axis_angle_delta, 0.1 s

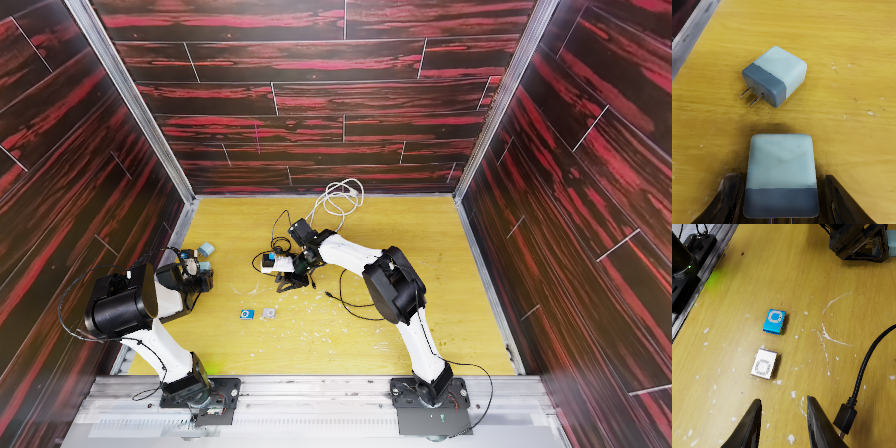R 274 114 102, -26 69 -67, 96 25 -12, 34. L 365 412 14, 80 6 -59, 8 -100 1, 59. Camera -128 -64 891, 63 1 -78, 0 -100 -1

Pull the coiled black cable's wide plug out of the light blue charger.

right position: -0.1 -0.7 3.9; rotation: 0.22 -0.36 -0.91 17.0; gripper: 3.4
left position: 0.7 0.3 1.4; rotation: 0.20 -0.98 -0.03 2.6; gripper: 6.0
